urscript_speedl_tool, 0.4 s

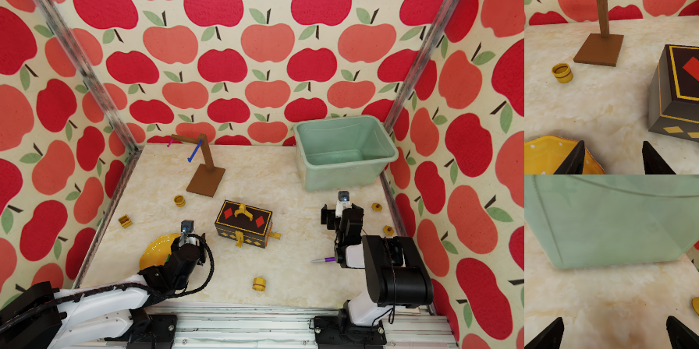R 271 806 464, 12 40 91, 99 -13 -7, 93. L -231 791 347, 3 45 89, 100 4 -6, 51. Camera 885, -1 79 61, 100 1 0

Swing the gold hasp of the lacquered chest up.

speedl(in_tool([0.000, 0.000, 0.000, 0.00, 0.00, 0.00]), a=5) # right
rq_move(0) # right
speedl(in_tool([-0.037, 0.094, -0.046, -0.20, 0.08, 0.00]), a=5) # left
rq_move(118) # left
